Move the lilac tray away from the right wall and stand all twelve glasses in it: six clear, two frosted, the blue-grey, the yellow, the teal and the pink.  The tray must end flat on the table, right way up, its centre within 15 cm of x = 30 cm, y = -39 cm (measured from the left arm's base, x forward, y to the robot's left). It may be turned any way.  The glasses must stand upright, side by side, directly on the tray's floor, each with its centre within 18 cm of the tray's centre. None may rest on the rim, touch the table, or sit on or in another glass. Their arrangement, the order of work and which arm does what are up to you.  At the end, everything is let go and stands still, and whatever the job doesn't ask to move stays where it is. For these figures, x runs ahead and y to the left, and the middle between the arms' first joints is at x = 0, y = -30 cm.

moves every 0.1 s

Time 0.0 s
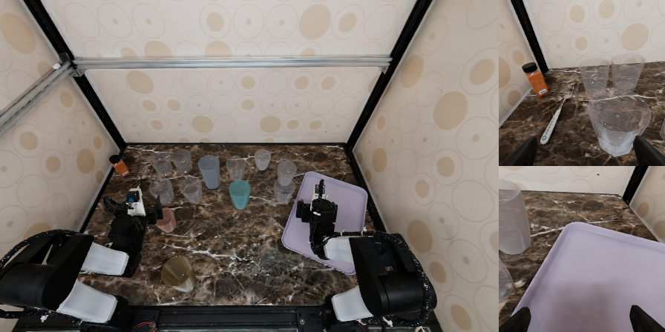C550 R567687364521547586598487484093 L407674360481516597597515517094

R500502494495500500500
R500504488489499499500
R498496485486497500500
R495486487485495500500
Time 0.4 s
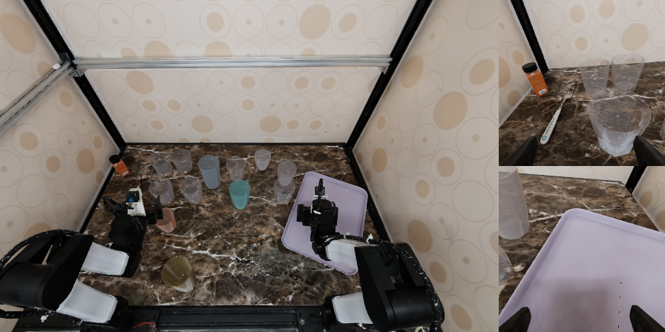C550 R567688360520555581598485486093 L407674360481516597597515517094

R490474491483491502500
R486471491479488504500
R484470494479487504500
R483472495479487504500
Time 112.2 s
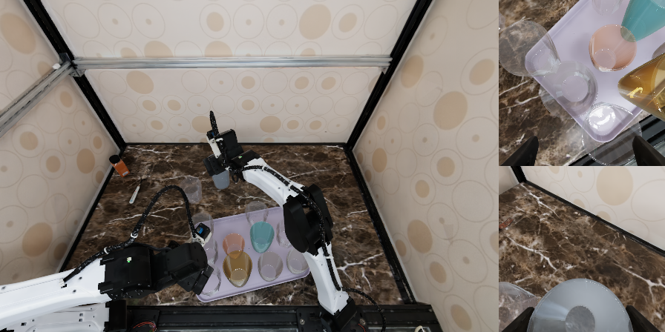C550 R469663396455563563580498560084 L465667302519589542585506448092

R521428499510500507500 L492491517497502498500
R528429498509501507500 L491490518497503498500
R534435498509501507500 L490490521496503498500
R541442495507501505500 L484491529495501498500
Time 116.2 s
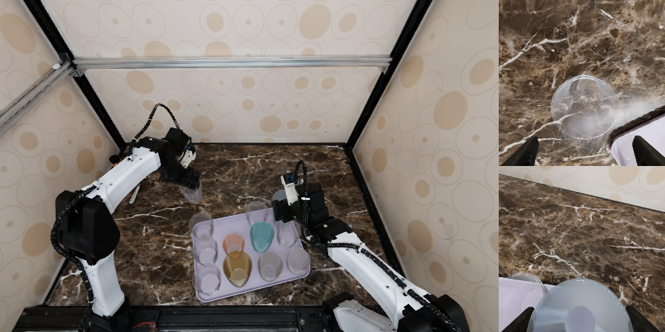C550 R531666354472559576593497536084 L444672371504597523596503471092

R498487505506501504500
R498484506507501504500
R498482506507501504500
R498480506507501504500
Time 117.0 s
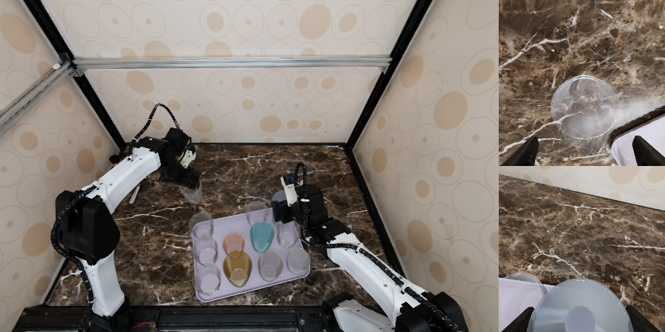C550 R531666355472558577593498536084 L444672371504597523596503471092

R498482504506500503500
R499485503505500502500
R499488503504500501500
R499493502
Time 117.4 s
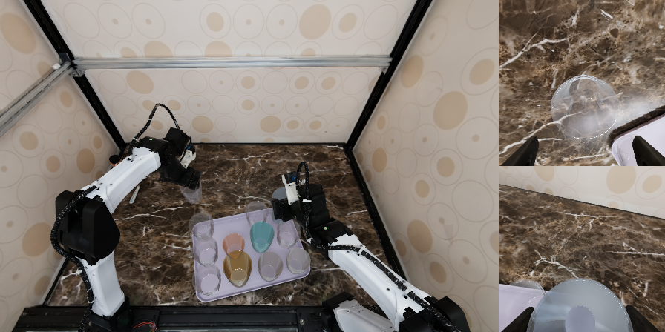C550 R531663355471554579594498535084 L444672371504597523596503471092

R500496501
R500497501
R500497501
R500497501
R500497501
hold
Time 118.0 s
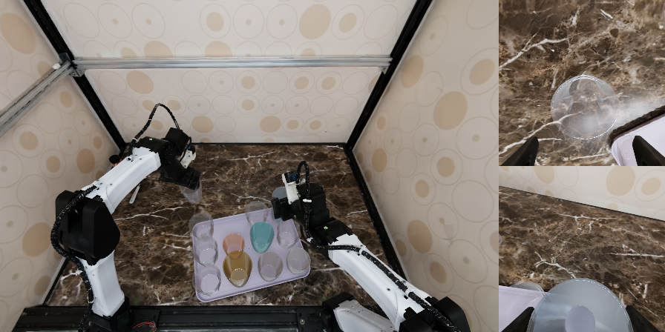C550 R531662356471553579594498535084 L444672371504597523596503471092

hold
hold
hold
R499504502 L502509507502500499500
R498507503500500500500 L505518515504500499500
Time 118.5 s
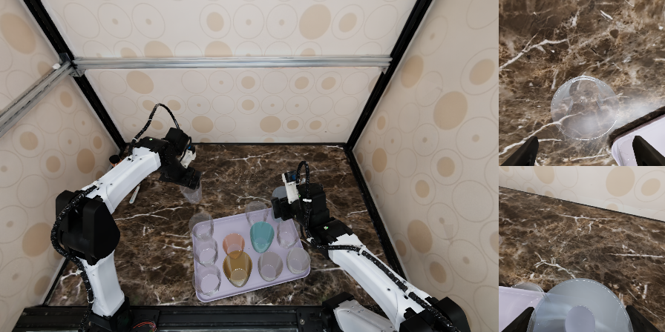C550 R531662356471553580594498535084 L444672372505597524596503471092

R498514502 L505529516503500499500
R499522500497500499500 L504537513
R500525498496500499500 L502533506498500500500
R501525496495500498500 L501524502498500501500
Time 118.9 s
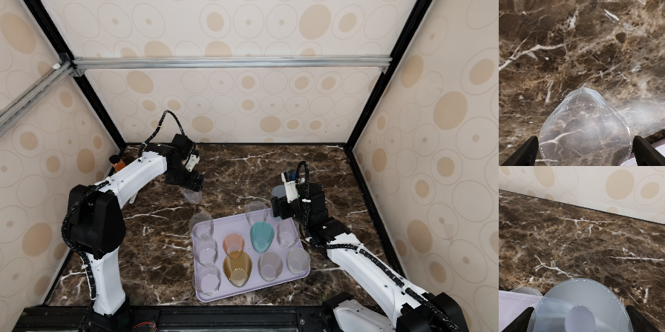C550 R530662357471552581594498535084 L445682375504597524596503471092

R501521496496500499500 L500512501
R501519496496500499500 L500507499
R501519496496500499500 L499505498
R501520495496500499500 L499505497
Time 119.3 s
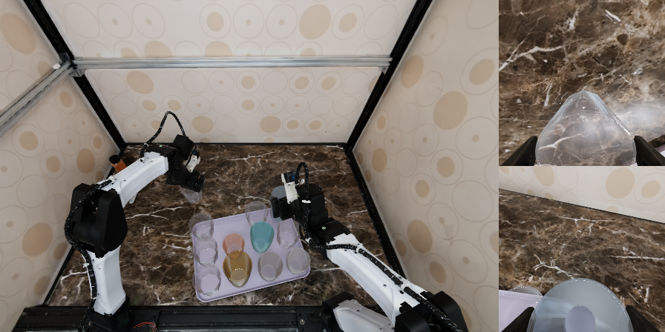C550 R530664357471552580594498535084 L445683376505597524596503471092

R501519496496500499500 L499506497499500500495
R500514498 L499505497499500500495
R499506500499500500514 L499504498499500500492
R500503500500500500510 L500501499500500500492
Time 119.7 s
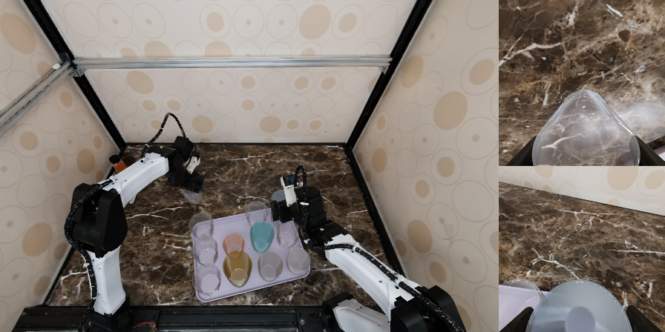C550 R531667356471554579594498535089 L445684375504597523596503471085

R500504499499500500507 L500500500500500500492
R501506498 L500500499500500500492
R501507497497500499500 L500500500500500500495
R501508496497500499500 L500500500500500500495
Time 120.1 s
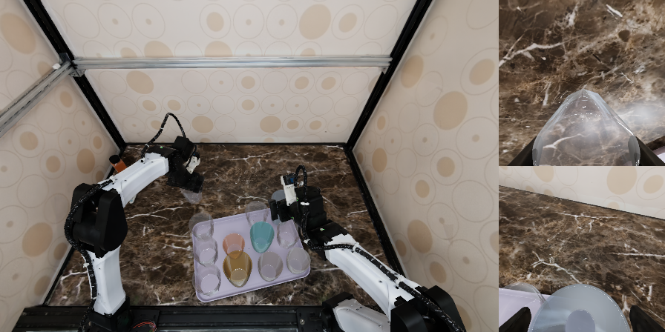C550 R530666357471552580594498535093 L445684375504597523596503471083

R501508496497500499500 L500500500500500500506
R501508496497500499500
R504506491494500498500 L498494494497500501500
R506504486491501497500 L497488489495500501500
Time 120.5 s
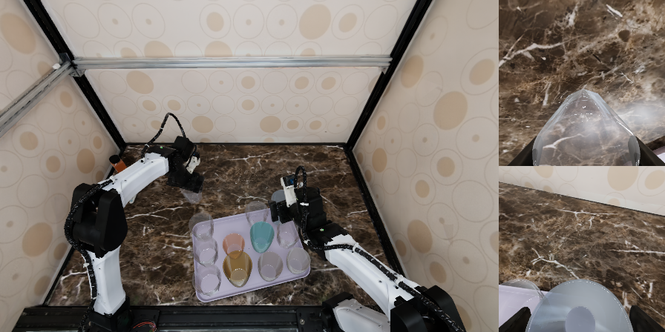C550 R531669355472555578594498535093 L445684375504597522596503471083

R511500476490503497500 L500477488495500501500
R515491470491505497500 L504467489495500501500
R517483465492507497500 L514461496499501501500
R518485461490509496500 L523462497500502500500
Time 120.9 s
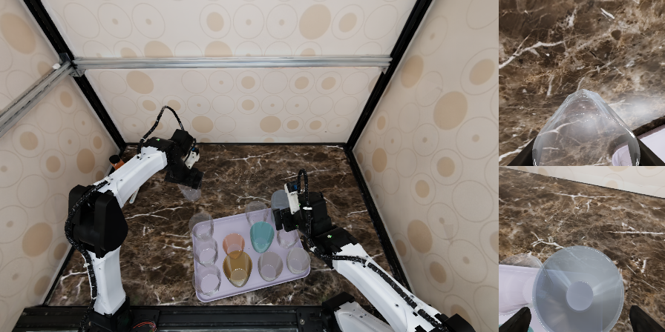C550 R534668346476563574595498532093 L447675374504598521595503470083

R519489457487510495500 L533474496499504500500
R521493454484511494500 L537483495498504501500
R524493457482510494500 L538490495498505501500
R527491460482509494500 L537491496498505501500
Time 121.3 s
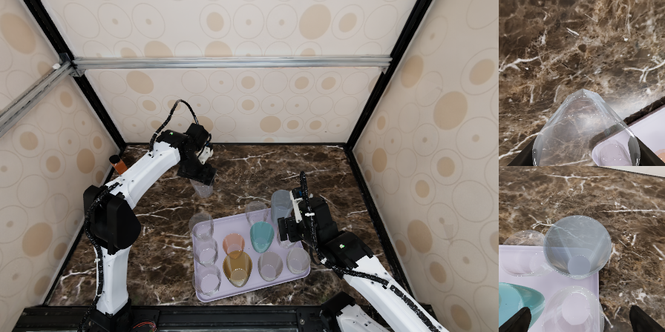C550 R538664334484572567597498526093 L460670374506598521593502462083

R531489469482508495500 L537491494499505501500
R533488475483507496500 L537491494500505500500
R537488485484507498500 L536491487501505500500
R535488490485505498500 L535491484502506500500
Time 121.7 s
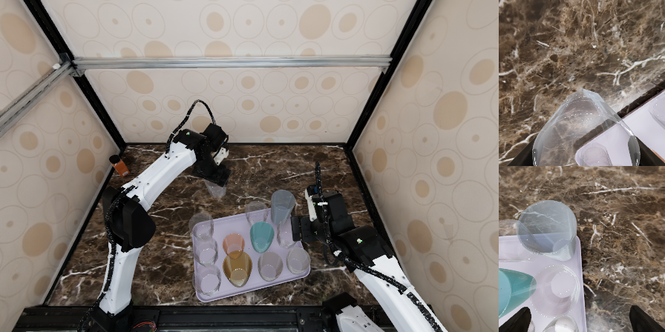C550 R549659330493580559599498514093 L473669372509597521589502455083

R534489497487504499500 L531490478503506499500
R532489501489502499500 L527489475503506499500
R528490504492500500500 L520488470503505498500
R524489505495499500500 L515480467505505497500
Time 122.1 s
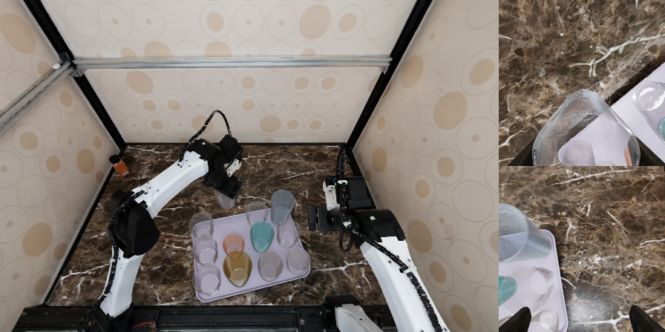C550 R562658333500586550600498504093 L482673362508598517585502447083

R519488504498497500500 L510473466507504496500
R516489504499497500500 L510471466507504495500
R514491502500498500500 L509479467507503495500
R512492501499499501500 L508487469505503496500
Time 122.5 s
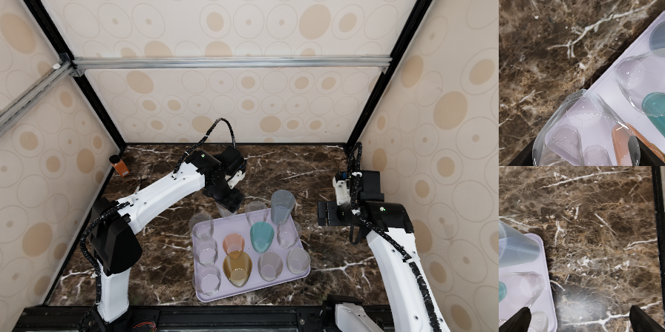C550 R569656335502587549600497502093 L484671349510598518581502442083

R507492500 L506489480505501497500
R502492499 L506492487505500497500
R498493498500497501500 L504494492505500497500
R498494497500497501500 L502495492505500497500
